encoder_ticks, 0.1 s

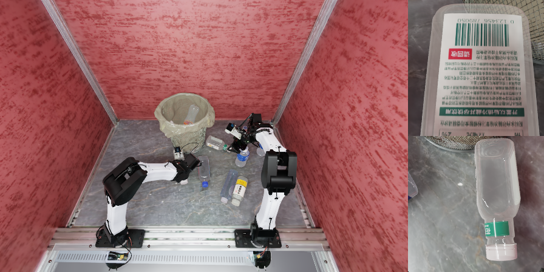R joints -2 112 91 -49 -35 -57, 441 -223 131, 30 55 -78, 88 -47 0, 83. L joints -46 115 65 -15 -39 -53, 366 70 30, 69 20 -70, 26 -96 -1, 54. Camera -126 -60 885, 64 -1 -77, 0 -100 1
2027,3323,3081,1491,1649,1397,83,1522,3354,2792,1877,1600,1445,54

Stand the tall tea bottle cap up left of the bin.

2033,3319,3098,1452,1629,1367,84,1523,3314,2827,1785,1610,1432,41
